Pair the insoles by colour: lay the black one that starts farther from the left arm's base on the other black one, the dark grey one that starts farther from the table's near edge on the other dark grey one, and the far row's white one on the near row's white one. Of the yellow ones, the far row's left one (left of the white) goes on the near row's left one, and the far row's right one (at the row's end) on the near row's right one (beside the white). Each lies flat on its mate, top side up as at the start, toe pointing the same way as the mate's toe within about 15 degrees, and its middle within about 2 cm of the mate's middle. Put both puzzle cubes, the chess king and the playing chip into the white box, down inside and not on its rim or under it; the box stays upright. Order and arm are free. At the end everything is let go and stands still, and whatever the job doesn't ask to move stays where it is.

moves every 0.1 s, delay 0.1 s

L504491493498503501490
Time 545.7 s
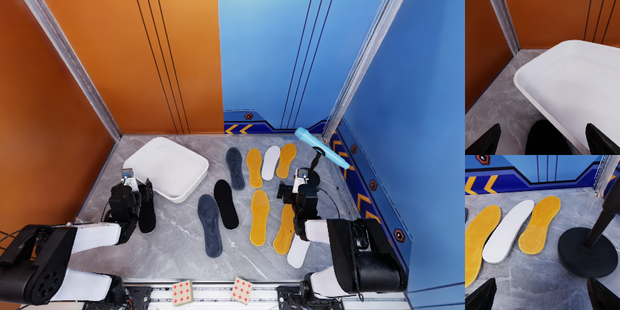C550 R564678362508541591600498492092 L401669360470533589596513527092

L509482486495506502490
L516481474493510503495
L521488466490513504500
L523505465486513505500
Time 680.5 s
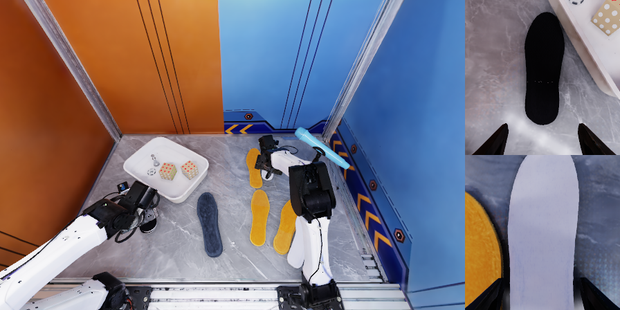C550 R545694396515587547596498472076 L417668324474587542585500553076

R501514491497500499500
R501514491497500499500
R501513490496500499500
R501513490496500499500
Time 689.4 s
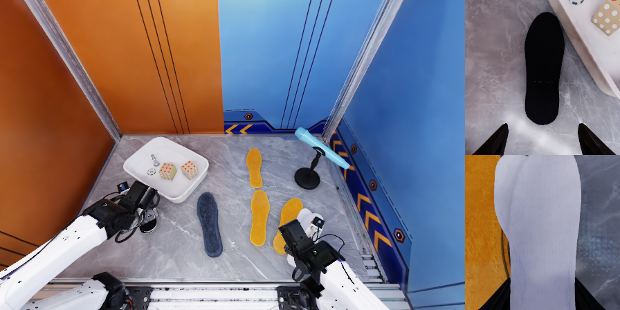C550 R563689303528587540583499445056 L417668324474587542585500553076

R505505501501502497490
R505505502502502497490
R505503502501501497490
R505501501501501497490
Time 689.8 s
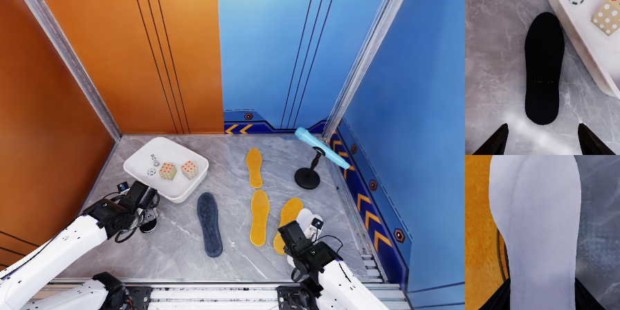C550 R564692303528587540583499445056 L417668324474587542585500553076

R505498502502501497490
R505498501501501497490
R505498500501501497490
R505498500501501497490
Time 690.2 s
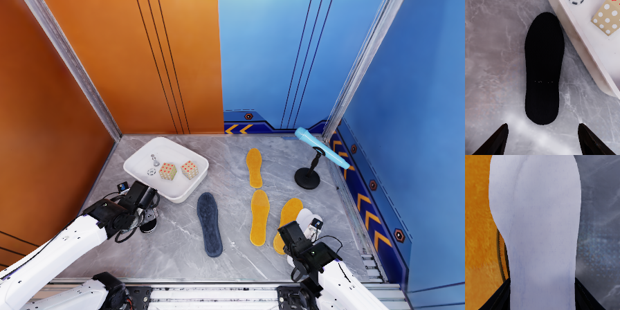C550 R563692304528587541583499445056 L417668324474587542585500553076

R505498500501501497490
R504499500
R503499499
hold
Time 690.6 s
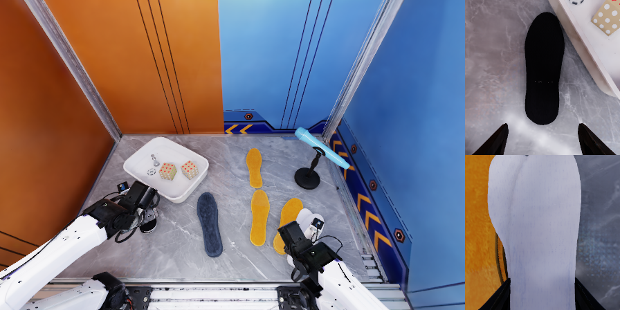C550 R564691304530586541583498444056 L417668324474587542585500553076

hold
R501501498
hold
hold
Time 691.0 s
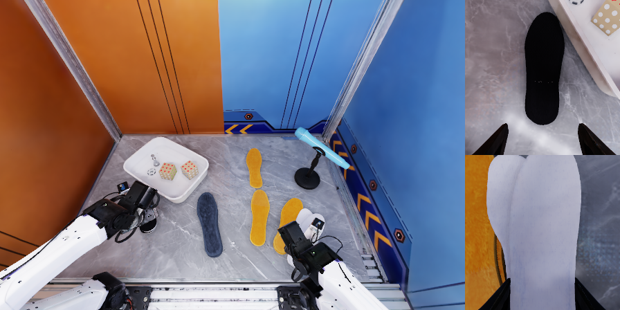C550 R565691304531586541583497444056 L417668324474587542585500553076

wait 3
R499496501500499500490
R498492501499498500490
R496491503500495500490
R494491505500492501490
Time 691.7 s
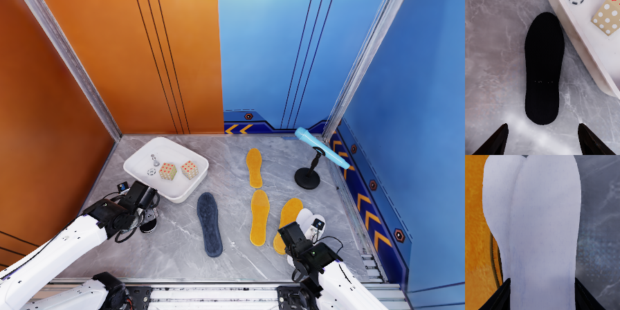C550 R565691303532586540583496444056 L417668324474587542585500553076

R493494507501492501490
R492498507501493502490
R492500506500494502490
R493500506501495502490
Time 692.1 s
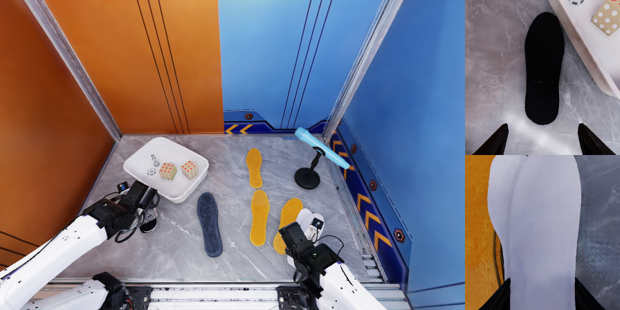C550 R565691303530586542585496448056 L417668324474587542585500553076

R494501505500496502490
R494501504500497502490
R495501503500497502490
R495501503500497502490
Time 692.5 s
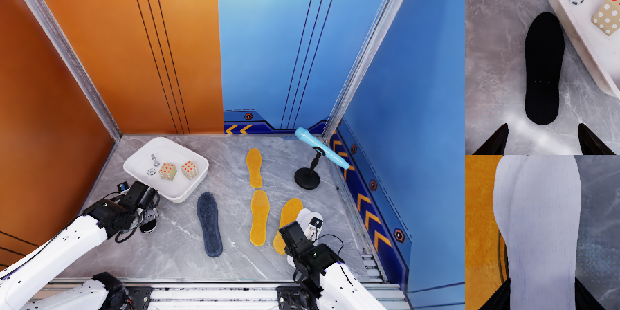C550 R564691304529585543586496449056 L417668324474587542585500553076

R495501502500497502490
R496500502
R497500502
R498500501
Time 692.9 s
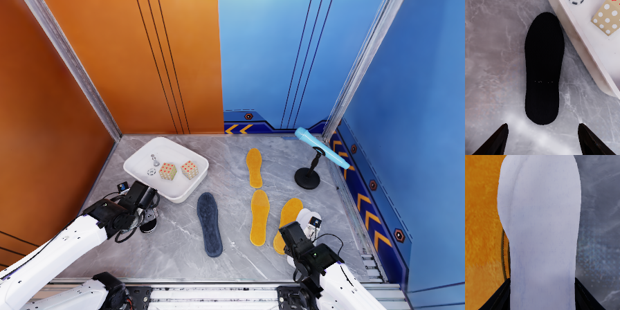C550 R564691304527586543587497451056 L417668324474587542585500553076

hold
hold
hold
hold
R500500500500500500514
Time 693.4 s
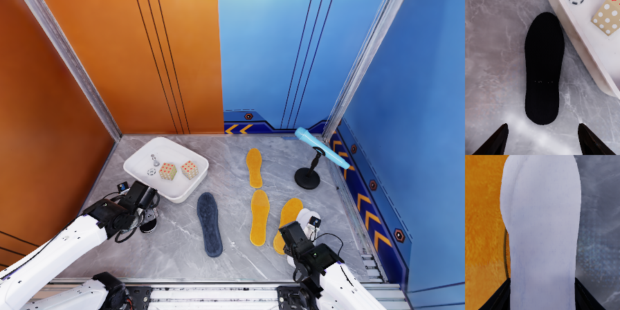C550 R563691305527586543587498451056 L417668324474587542585500553076

R500500500500500500513
R500500500500500500512
hold
hold
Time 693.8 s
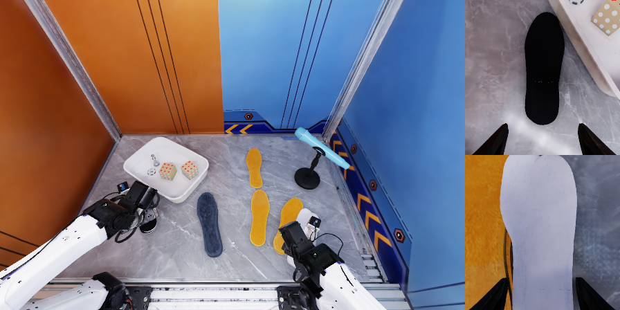C550 R563691305527586543587498451068 L417668324474587542585500553076

hold
R500491500
R500481500
R497469507
R494458514
R489466525500498500500
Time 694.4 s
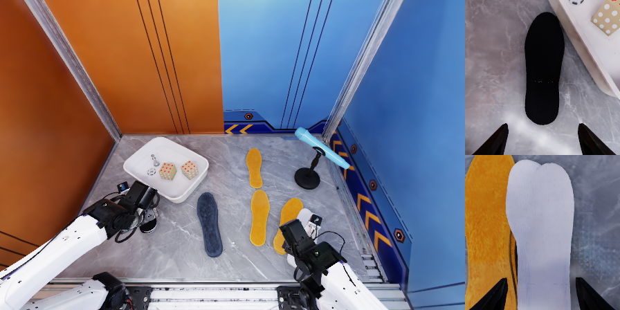C550 R562684307526586545587499451068 L417668324474587542585500553076

R487479531499497499500
R484489537498495499500
R486491531501495500500
R483488537505493502500
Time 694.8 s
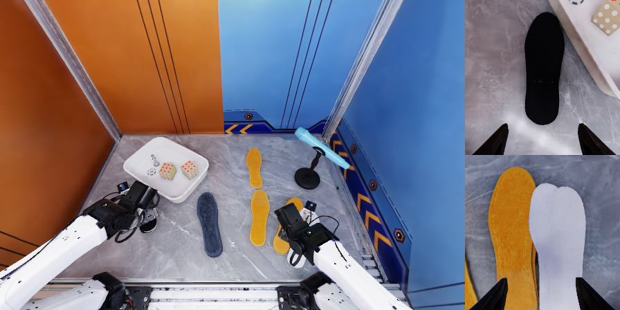C550 R559681315528588539589492454068 L417668324474587542585500553076

R481488541506492503500
R478489548505490502500
R481490540505492502500
R481490541506491502500
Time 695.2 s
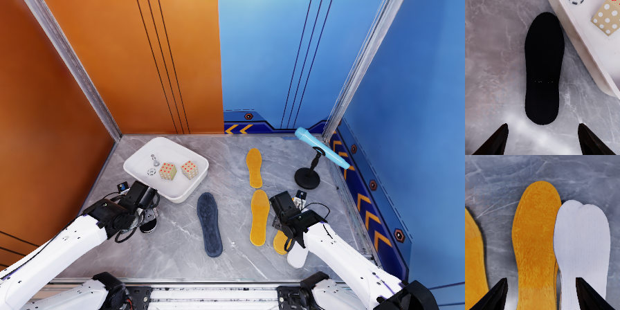C550 R554681325524587542592493461068 L417668324474587542585500553076

R480490544506490502500
R478492550505488502500
R481491541505490502500
R481490541506490502500
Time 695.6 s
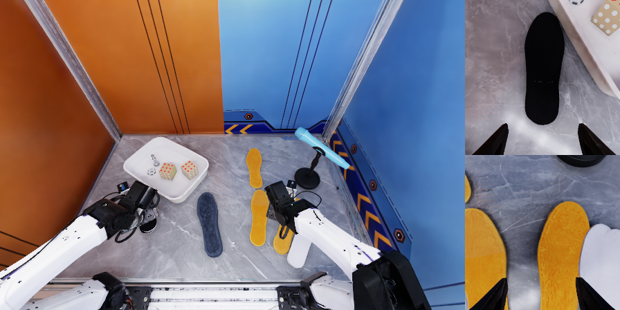C550 R550682335520587545595494470068 L417668324474587542585500553076

R480491543505489502500
R477493550505488502500
R482492540505490502500
R481492540505490502500
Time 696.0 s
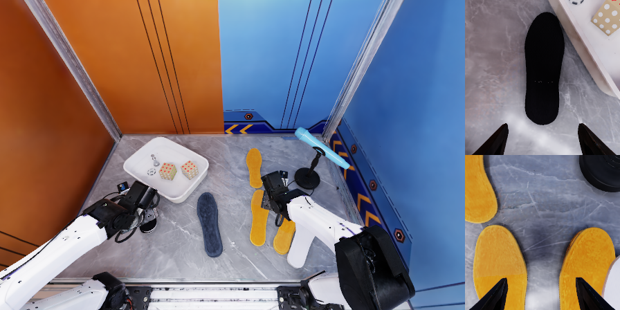C550 R545682346515586548598495479068 L417668324474587542585500553076

R480491543505489502500
R477493550504488502500
R482493540504490502500
R482493538504491502500
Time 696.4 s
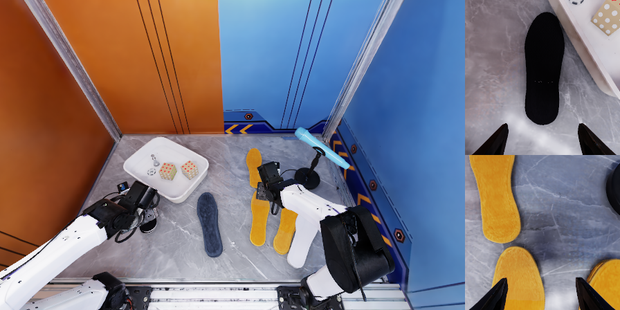C550 R540682357509586551599496489068 L417668324474587542585500553076

R483494537504491501500
R482495540504492501500
R484495536503492501500
R488494526503494502500
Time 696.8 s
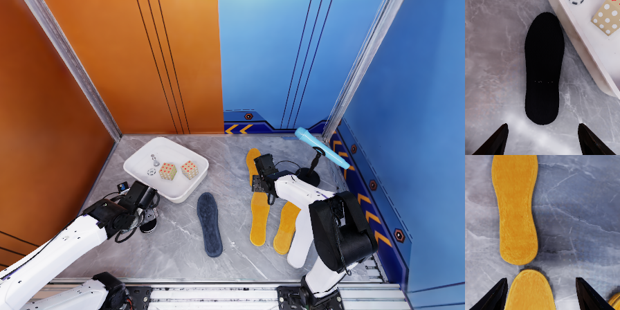C550 R535682366506585552600496497068 L417668324474587542585500553076

R490494523503496502500
R491495520502497502500
R491497521502497501500
R492497519502497501500
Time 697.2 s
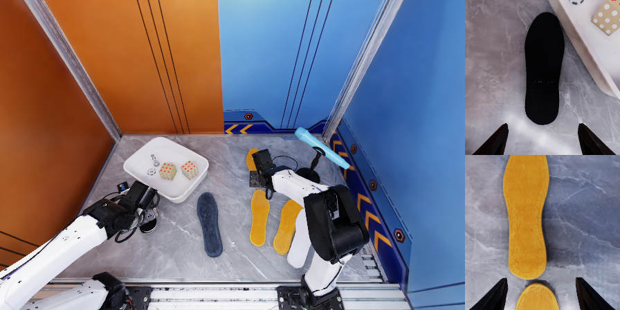C550 R533682371503585553600496500068 L417668324474587542585500553076

R493497517502497501500
R493497517502498501500
R493496517502498502500
R494496516502498502500
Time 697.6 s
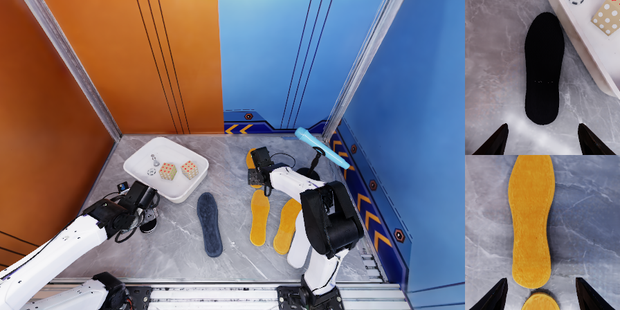C550 R532682374502585553600496502068 L417668324474587542585500553076

R495496513
R497497511
R497497509
R497497509
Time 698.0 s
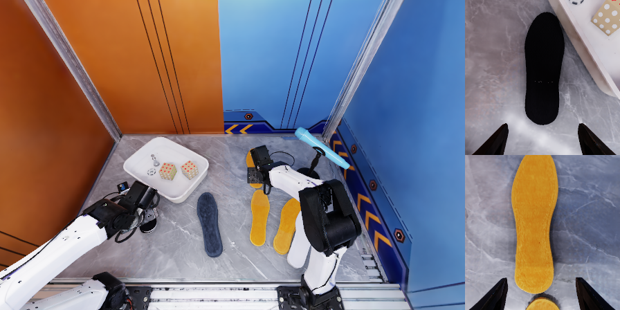C550 R531682375502584554600496503068 L417668324474587542585500553076

R497497509
R497497509
R498498507
R499498505
R499499503
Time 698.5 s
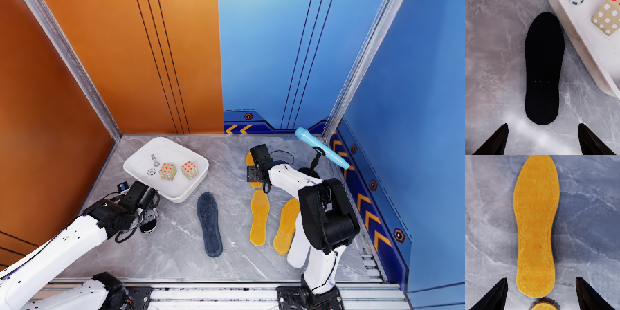C550 R531682376501584554600497503068 L417668324474587542585500553076

R499499502
hold
hold
hold
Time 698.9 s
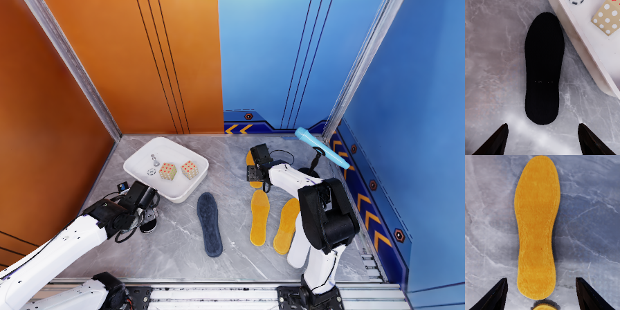C550 R530681377500584555600498503068 L417668324474587542585500553076

R498504512500500499511
R496507524500500499511
R495515533500500499506
R497519531
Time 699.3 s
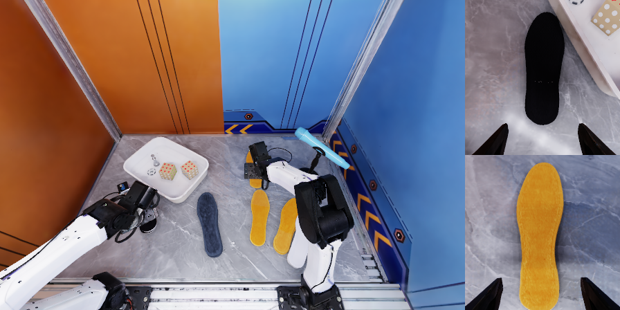C550 R529683384500583555600497503079 L417668324474587542585500553076

R498518524
R499518514
R499517507
R500516503
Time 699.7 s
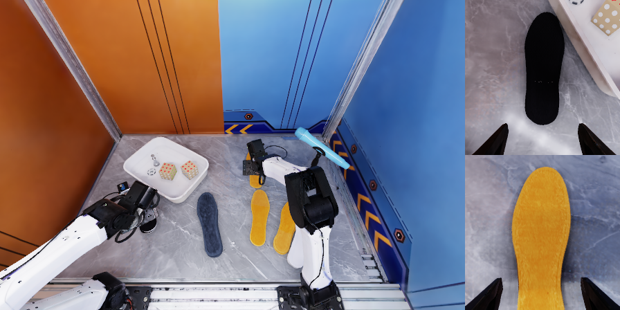C550 R528690390501584555600497503079 L417668324474587542585500553076

R500513502
R501514499
R501514497
R502516496
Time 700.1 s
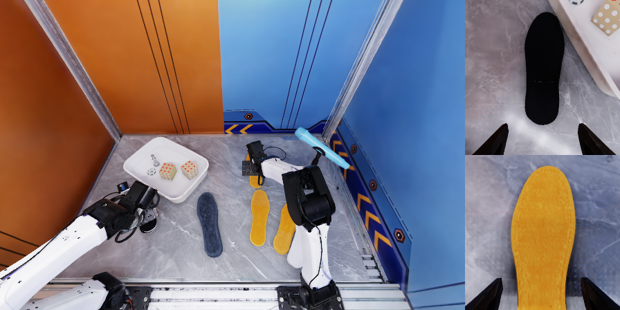C550 R528692392500583556600497503079 L417668324474587542585500553076

R502517494
R503519493497500500500
R503520492497500499500
R503518492497500499500
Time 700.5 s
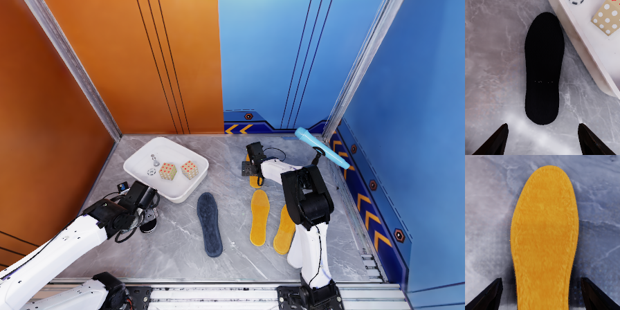C550 R527694392500582557600498503079 L417668324474587542585500553076

R503515492497500499500
R503512492
R503511492
R503511492497501499500
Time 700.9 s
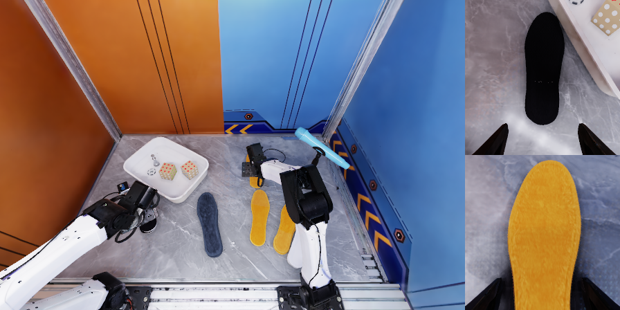C550 R527695392500582557600498504079 L417668324474587542585500553076

R503511491497500499500
R503511492497500499500
R503510491496501499500
R503510490495501499500
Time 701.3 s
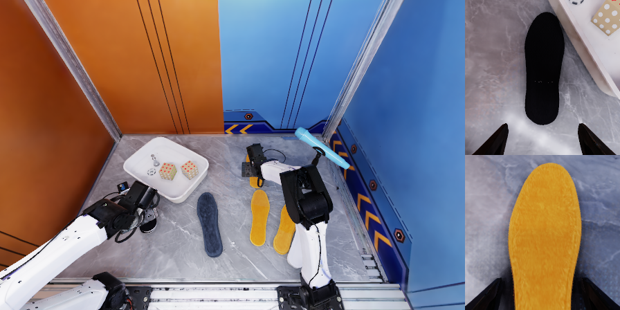C550 R527695393499581558600498504079 L417668324474587542585500553076

R503511490495501499500
R503510490495500499460
R503510490495500499460
R503510490495500499460
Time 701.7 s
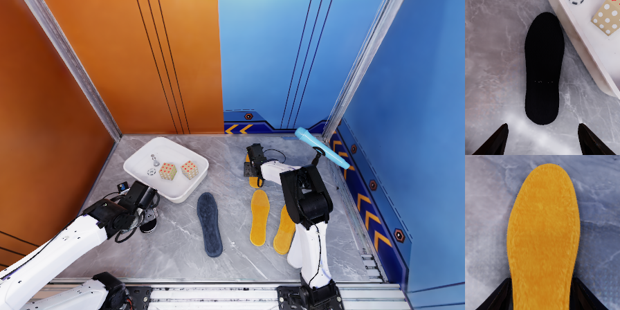C550 R527695393500581558600498503058 L417668324474587542585500553076

R503510490495500499460
R503510490495500499460
R503510490495500499460
R503510490495501498490
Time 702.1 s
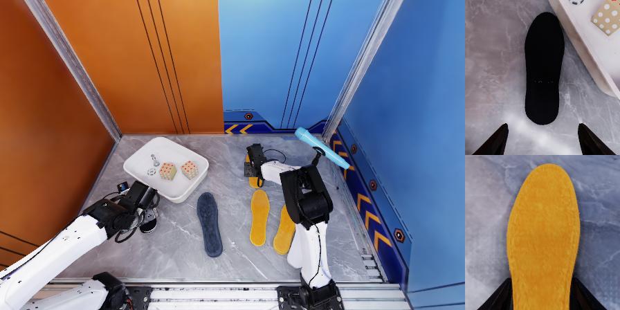C550 R527695393500581558600498503058 L417668324474587542585500553076

R503510490495500498490
R502498495497500499490
R500487500499499500490
R500478500
R500469500
R500470501
R499472502
R498472505504500501490
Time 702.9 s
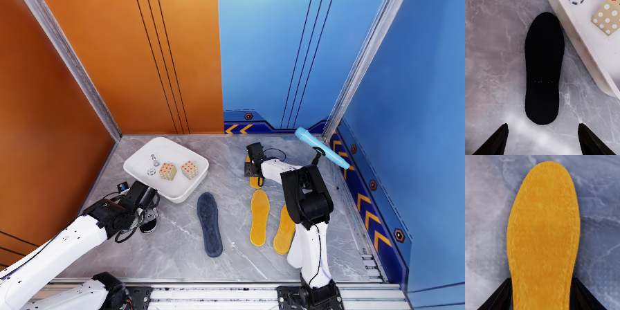C550 R528694391500584554600497504058 L417668324474587542585500553076

R498473506505500501490
R498473507505500501490
R498473507505500501490
R497474508505500501490
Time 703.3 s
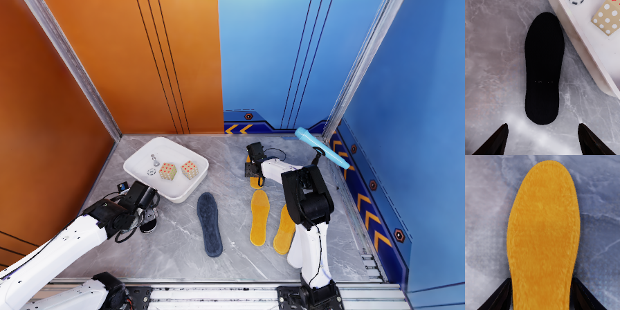C550 R528694390501585553600497504058 L417668324474587542585500553076

R496475511507500502490
R496480512507500502490
R497487509505500501490
R498495507503500501490
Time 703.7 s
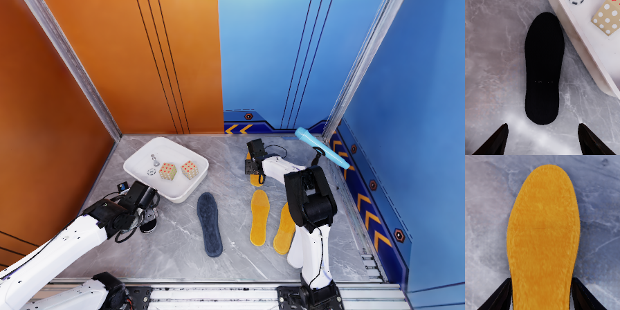C550 R528688392500583556600498503058 L417668324474587542585500553076

R499498505
R499501503
R500501502
R500502501
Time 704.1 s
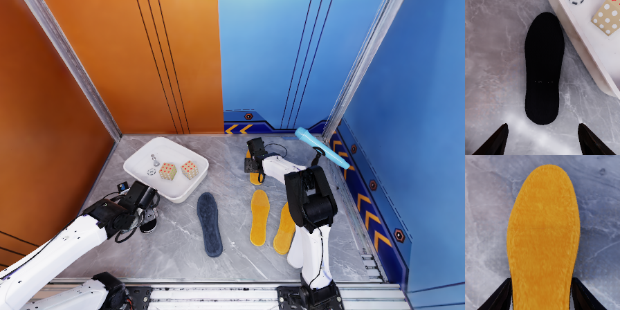C550 R528687393499582557600498503058 L417668324474587542585500553076

R500502500
R500503500
R500503500
R500503500
R501503499
R501503499
R501504499
R500504499
R501504499
R501503499
R500496492
R500488485500501499490
R501485471500502499490
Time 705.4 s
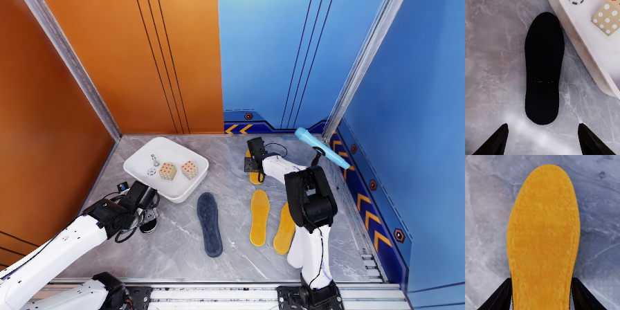C550 R528687393499582558600498503058 L417668324474587542585500553076

R502482458500504499490
R500480459500504500490
R497483458501505501490
R499490456500506500490
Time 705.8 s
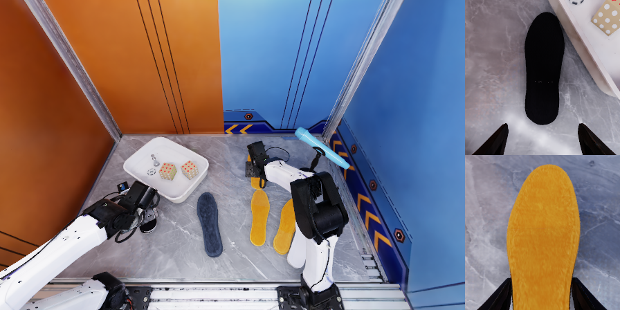C550 R528682382501581558600497502058 L417668324474587542585500553076

R502496450499507500490
R501495450500507500490
R502494450501508500490
R503494451501508500490
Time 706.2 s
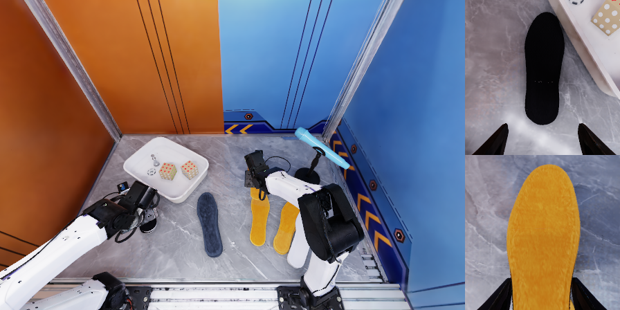C550 R527681367504582557600497498058 L417668324474587542585500553076

R504496451500509500490
R506499450500509500490
R507501449499509499490
R507505447499509499490
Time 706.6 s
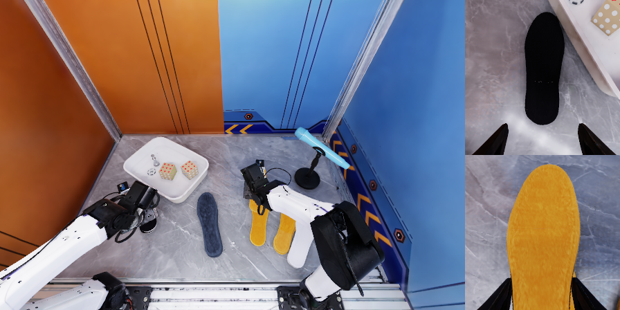C550 R526679353505581558600498494058 L417668324474587542585500553076

R508507448499509499490
R509509450499509498490
R511514456499508498490
R511516463499508498490
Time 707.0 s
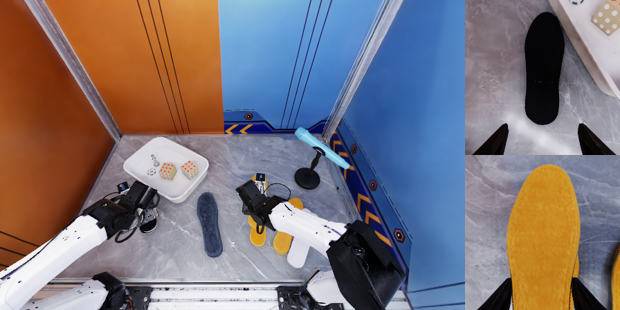C550 R525681339507581558600498491058 L417668324474587542585500553076

R512518470499507498490
R511518479500506498490
R510516487500505498490
R508514492501504499490
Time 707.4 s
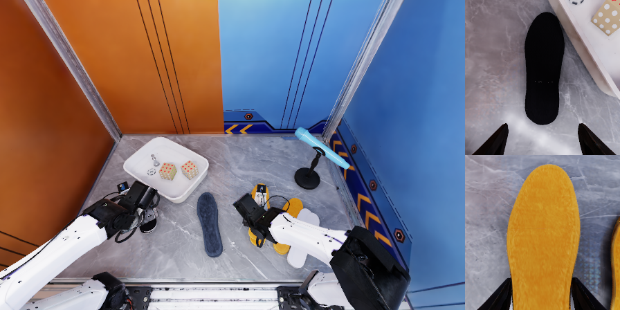C550 R527686332510582556599496487058 L417668324474587542585500553076

R506510495502503499490
R506512494501503499490
R507514494500502498490
R507515494500502497490
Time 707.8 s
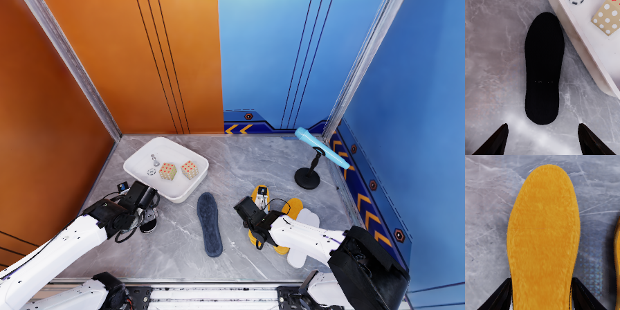C550 R526688332509581558599499486058 L417668324474587542585500553076

R507513494499502497490
R507512494499502497490
R507512495500502498490
R507511494500502497490
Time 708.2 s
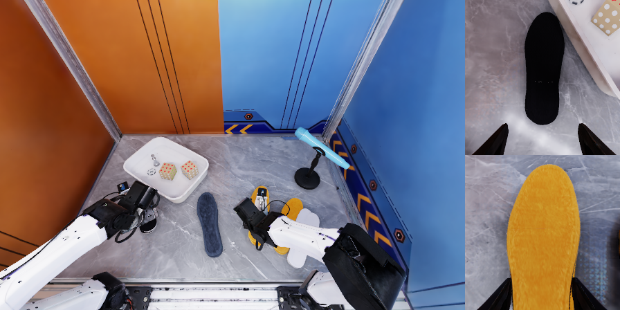C550 R526690332509581558599499486058 L417668324474587542585500553076

R508510493499502497490
R507508494499502497490
R507507494499502497490
R507507493499502497490
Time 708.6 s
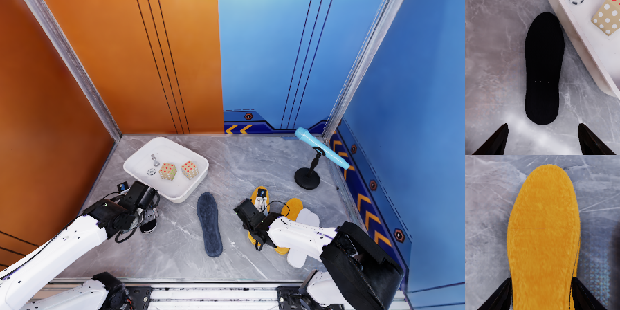C550 R526691332509581558599498486058 L417668324474587542585500553076

R508507493499502497490
R507506494499502497490
R506504496
R503502498
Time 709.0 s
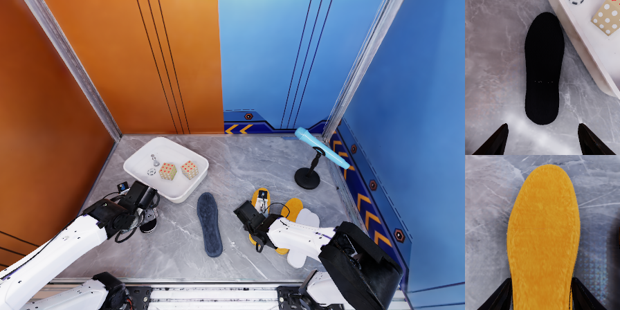C550 R528692331512581558599497484058 L417668324474587542585500553076

R502501498
R502502497
R502501498
R501501499
